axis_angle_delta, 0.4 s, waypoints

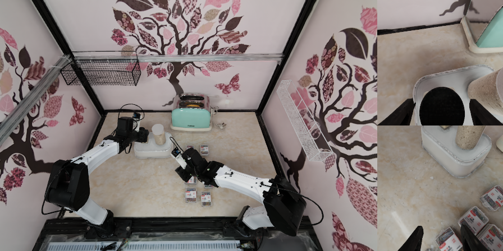R 241 -17 138, 45 53 -72, 77 -64 0, 50. L 444 206 158, 73 -15 -67, -21 -98 -1, 69. Camera -129 -60 899, 64 0 -77, -1 -100 -1

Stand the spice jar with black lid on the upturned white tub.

right position: 0.0 -0.1 0.0; rotation: 0.08 0.29 0.95 0.5; gripper: 5.0
left position: -5.7 1.3 6.7; rotation: -0.43 -0.78 -0.45 1.0; gripper: 7.0
